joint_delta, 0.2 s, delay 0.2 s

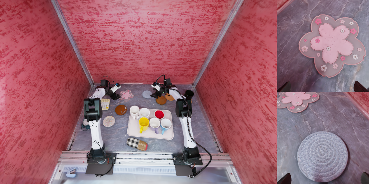R joints 8 151 130 -34 -46 -46, 584 -100 53, 28 76 -58, 94 -35 -1, 95. L joints 5 130 103 -35 30 47, 541 261 71, 44 -47 -76, -76 -65 -4, 88. Camera -149 37 928, 64 1 -76, 1 -100 0

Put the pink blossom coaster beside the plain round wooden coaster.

R500505502494502499501 L487599670327510596497
